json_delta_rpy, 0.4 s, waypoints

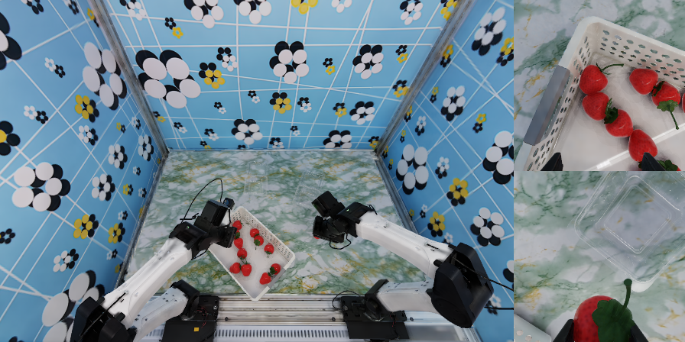R 228 -159 99, 24 7 -97, -25 -96 -13, 37. L 222 184 131, 46 -24 -86, -39 -92 5, 58. Camera -117 71 885, 63 1 -77, 0 -100 -1

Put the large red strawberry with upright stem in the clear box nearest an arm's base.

{"right": {"position": {"x": 25.3, "y": -19.8, "z": 10.0}, "rotation": {"roll": 5.6, "pitch": -6.9, "yaw": -0.1}, "grip": 0.36}, "left": {"position": {"x": -16.9, "y": -4.0, "z": -9.5}, "rotation": {"roll": 1.3, "pitch": 4.8, "yaw": -0.7}, "grip": 0.61}}
